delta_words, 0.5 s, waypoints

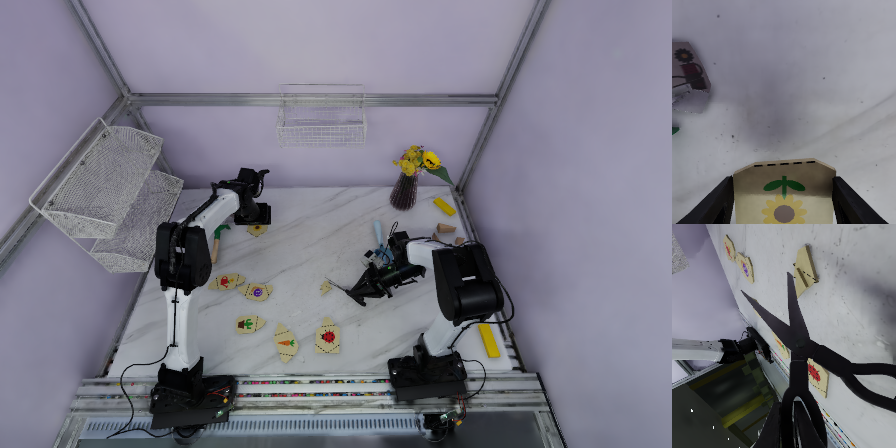R 60 814 393, -85 48 -22, 52 84 -14, 8. L -266 827 662, 1 94 34, 100 -2 3, 67. Camera 904, 0 79 62, 100 0 0

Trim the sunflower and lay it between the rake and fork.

R right 0 close 8 L left 33 down 37 away 7 tipnear 4 cw 1 tipright 1 close 41
